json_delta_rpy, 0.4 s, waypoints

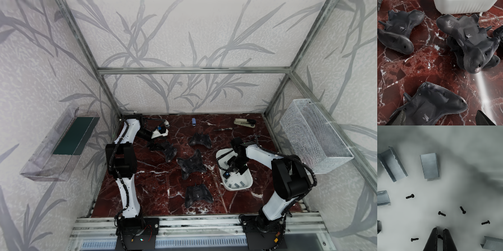R 265 -211 19, -9 11 -99, 77 64 0, 5. L 395 195 140, -9 -76 -65, -100 6 6, 74. Camera -82 64 912, 62 -2 -79, -2 -100 0

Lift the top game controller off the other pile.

{"right": {"position": {"x": -2.3, "y": -1.1, "z": 12.8}, "rotation": {"roll": -0.4, "pitch": 0.1, "yaw": -11.2}, "grip": 0.00}, "left": {"position": {"x": -49.0, "y": -42.6, "z": 2.3}, "rotation": {"roll": 8.5, "pitch": -2.1, "yaw": -14.1}, "grip": 0.82}}
